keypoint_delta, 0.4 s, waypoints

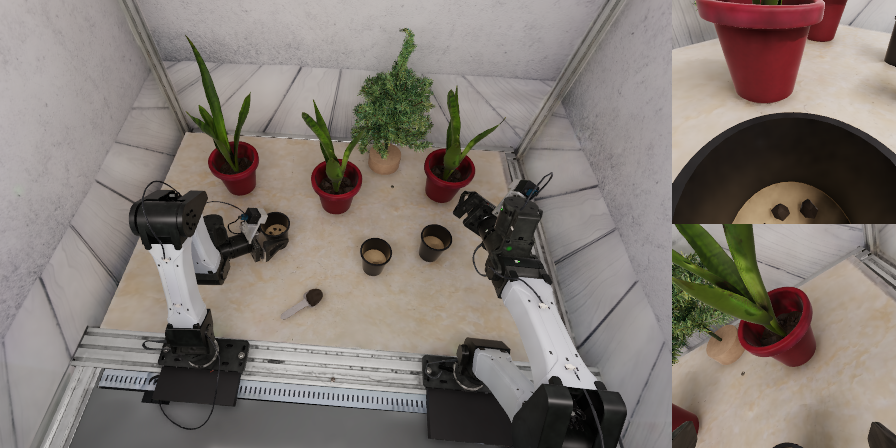R 344 656 477, 9 43 90, 84 45 -30, 95. L -149 831 514, 85 20 49, 51 -6 -86, 70. Camera 881, 1 84 55, 100 -1 0

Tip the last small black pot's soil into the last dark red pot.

R500500500504502499496498501 L462423529485460550491514496
